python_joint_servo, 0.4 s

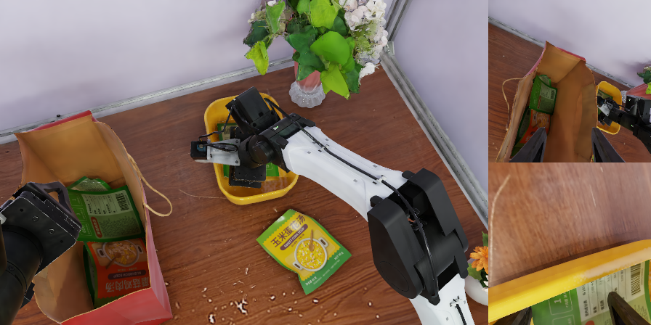R joints 18 136 109 -36 -8 -53, 526 -99 28, 36 28 -89, 91 -32 26, 75. L joints -27 85 103 -57 -16 -43, 377 166 360, 77 -9 -63, 22 -90 38, 46. Camera 154 -3 774, 44 -14 -89, -31 -95 -1
right.servo_j([0.318, 2.380, 1.906, -0.620, -0.143, -0.929])
right.gripper.move(0.075)
left.servo_j([-0.468, 1.492, 1.790, -1.003, -0.273, -0.751])
left.gripper.move(0.046)

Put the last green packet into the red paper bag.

right.servo_j([0.320, 2.372, 1.903, -0.639, -0.104, -0.927])
right.gripper.move(0.074)
